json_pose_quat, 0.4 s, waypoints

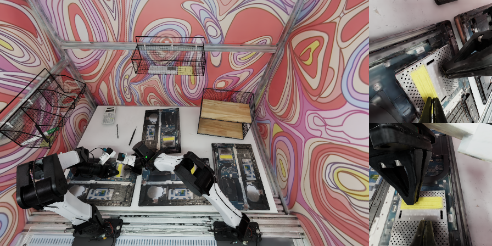R 267 241 32, -3 83 -56, 100 3 0, 0. L 242 290 28, 17 -66 -73, -37 -73 58, 0. Camera -85 -71 846, 64 1 -77, 2 -100 1
{"right": {"position": [0.267, 0.241, 0.032], "rotation": [0.336, -0.614, -0.635, -0.325], "gripper": 0.000}, "left": {"position": [0.242, 0.290, 0.028], "rotation": [0.338, 0.917, -0.148, 0.148], "gripper": 0.000}}

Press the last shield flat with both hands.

{"right": {"position": [0.268, 0.233, 0.015], "rotation": [0.322, -0.634, -0.633, -0.307]}, "left": {"position": [0.241, 0.295, 0.016], "rotation": [0.315, 0.924, -0.165, 0.140]}}
